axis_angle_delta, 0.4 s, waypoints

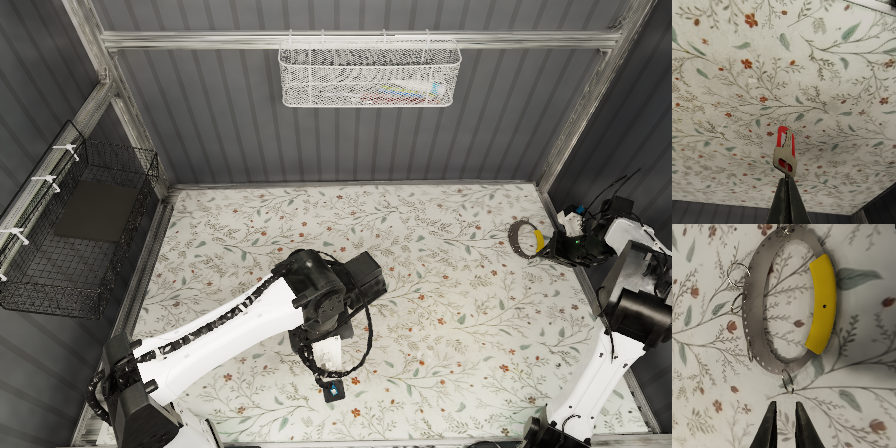R 447 -475 50, 42 27 -86, -16 -91 -37, 14. L 173 90 203, 16 5 -99, -22 98 1, 2. Camera -121 56 884, 63 0 -77, -2 -100 -1

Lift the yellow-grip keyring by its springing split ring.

right position: 0.4 0.2 -1.9; rotation: -0.92 0.40 0.00 0.8; gripper: 1.4
left position: 0.1 0.0 0.1; rotation: -0.14 -0.82 0.55 0.4; gripper: 0.0
